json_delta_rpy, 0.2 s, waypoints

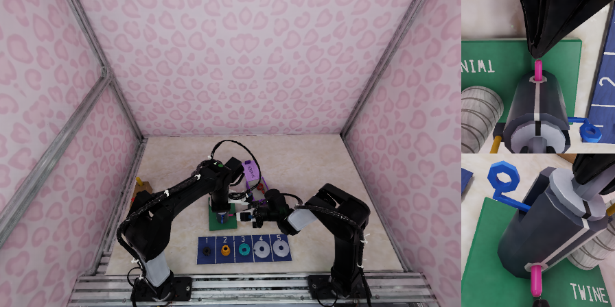R 258 38 44, 17 91 -39, 87 4 48, 0. L 253 100 115, 1 0 -100, -100 -6 -1, 12. Camera -115 61 884, 64 0 -77, -1 -100 -1

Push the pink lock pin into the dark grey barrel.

{"right": {"position": {"x": -0.9, "y": 14.6, "z": -1.6}, "rotation": {"roll": 0.4, "pitch": -0.7, "yaw": 1.6}, "grip": 0.01}, "left": {"position": {"x": 0.0, "y": -0.2, "z": 0.0}, "grip": 0.00}}
